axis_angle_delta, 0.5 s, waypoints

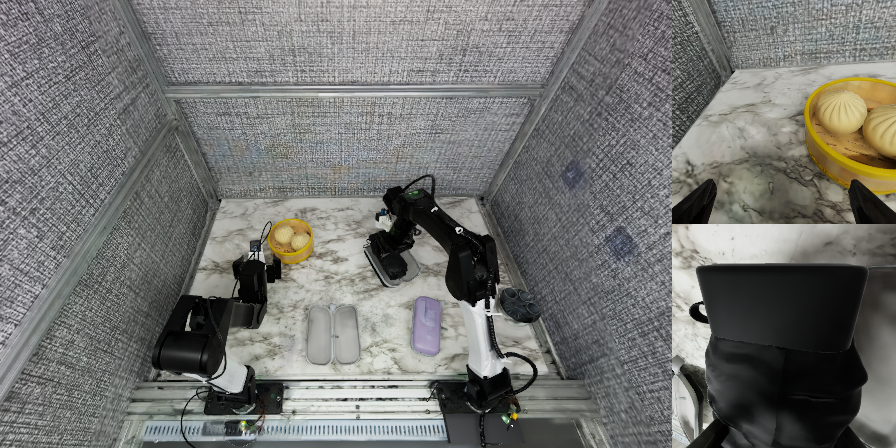R 402 -107 101, -8 23 -97, 34 -91 -25, 56. L 383 315 108, 92 20 -34, 16 -98 -14, 92. Camera -125 60 905, 63 0 -77, 0 -100 -1

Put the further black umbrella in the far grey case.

right position: -0.2 0.4 -5.3; rotation: -0.68 0.69 0.23 0.8; gripper: 5.2
left position: 0.0 0.0 0.0
